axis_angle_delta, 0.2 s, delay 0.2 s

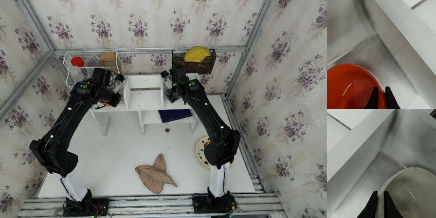R 464 -117 300, 66 19 -72, 51 -82 26, 9. L 438 167 297, 60 -17 -78, -48 -85 -19, 8. Camera -144 -63 876, 66 -1 -75, -2 -100 -1

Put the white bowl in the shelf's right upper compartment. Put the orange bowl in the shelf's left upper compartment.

right position: 0.0 0.0 -0.3; rotation: -0.69 0.51 -0.51 0.8; gripper: 0.0
left position: 1.7 0.5 0.3; rotation: 0.32 -0.95 0.05 5.5; gripper: 0.0
